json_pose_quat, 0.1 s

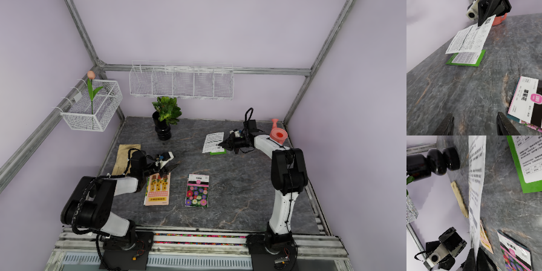R 435 -94 131, 16 87 -47, -31 -41 -86, 2. L 331 140 124, 54 -80 -27, -84 -48 -27, 42. Camera -127 2 867, 65 0 -76, 2 -100 2
{"right": {"position": [0.435, -0.094, 0.131], "rotation": [0.513, -0.840, 0.177, 0.012], "gripper": 0.002}, "left": {"position": [0.331, 0.140, 0.124], "rotation": [0.203, 0.645, -0.470, 0.568], "gripper": 0.042}}

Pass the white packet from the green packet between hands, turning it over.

{"right": {"position": [0.371, -0.050, 0.189], "rotation": [0.563, -0.806, 0.123, 0.139], "gripper": 0.000}, "left": {"position": [0.288, 0.153, 0.181], "rotation": [0.136, 0.443, -0.575, 0.674], "gripper": 0.044}}
